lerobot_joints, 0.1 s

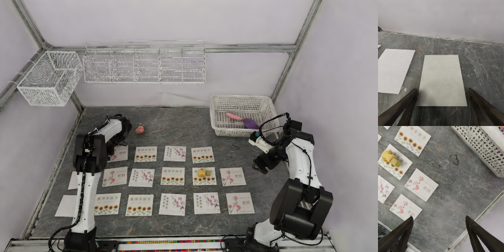R joints -23 89 74 -67 -17 -62, 299 -376 142, 25 22 -94, 64 -76 -1, 91. L joints -6 147 116 -81 -50 -117, 427 389 19, -15 79 -60, 98 18 -1, 91. Camera -109 -56 883, 63 -2 -78, -2 -100 1
{"right_j1.pos": -23.3, "right_j2.pos": 88.8, "right_j3.pos": 73.7, "right_j4.pos": -66.7, "right_j5.pos": -17.1, "right_j6.pos": -62.3, "right_grip.pos": 99, "left_j1.pos": -6.3, "left_j2.pos": 146.6, "left_j3.pos": 116.3, "left_j4.pos": -81.2, "left_j5.pos": -50.2, "left_j6.pos": -117.0, "left_grip.pos": 99}

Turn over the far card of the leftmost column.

{"right_j1.pos": -23.3, "right_j2.pos": 88.8, "right_j3.pos": 73.7, "right_j4.pos": -66.7, "right_j5.pos": -17.1, "right_j6.pos": -62.3, "right_grip.pos": 100, "left_j1.pos": -6.3, "left_j2.pos": 146.3, "left_j3.pos": 116.1, "left_j4.pos": -81.3, "left_j5.pos": -50.0, "left_j6.pos": -117.0, "left_grip.pos": 100}
